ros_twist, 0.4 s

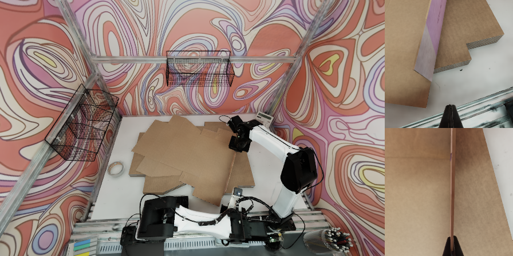R 351 -191 127, 16 -7 -99, -45 -89 -1, 2. L 72 -96 122, 66 -23 -71, -33 -94 0, 0. Camera -104 102 887, 64 -6 -77, -7 -100 1

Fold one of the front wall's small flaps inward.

right_twist: {linear: {x: 0.002, y: 0.002, z: 0.002}, angular: {x: 0.00, y: 0.01, z: 0.01}}
right_gripper: {position: 0.000}
left_twist: {linear: {x: -0.001, y: -0.001, z: 0.000}, angular: {x: 0.00, y: 0.00, z: 0.00}}
left_gripper: {position: 0.000}
